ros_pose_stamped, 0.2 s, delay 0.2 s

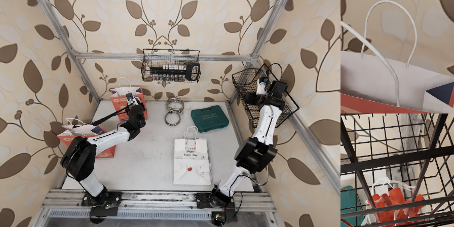R 480 -533 320, 81 -10 -57, -13 -99 -1, 73. L 467 169 295, 92 39 -1, 39 -91 11, 27. Camera -118 -60 891, 63 0 -77, 1 -100 0
right_pose: {position: {x: 0.4796, y: -0.5331, z: 0.3200}, orientation: {x: 0.885, y: -0.061, z: 0.462, w: 0.026}}
right_gripper: {position: 0.0727}
left_pose: {position: {x: 0.4673, y: 0.1690, z: 0.2951}, orientation: {x: -0.689, y: -0.180, z: -0.695, w: 0.102}}
left_gripper: {position: 0.0273}

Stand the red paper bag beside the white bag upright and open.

right_gripper: {position: 0.0723}
left_pose: {position: {x: 0.5064, y: 0.1868, z: 0.2954}, orientation: {x: -0.689, y: -0.183, z: -0.694, w: 0.099}}
left_gripper: {position: 0.0279}
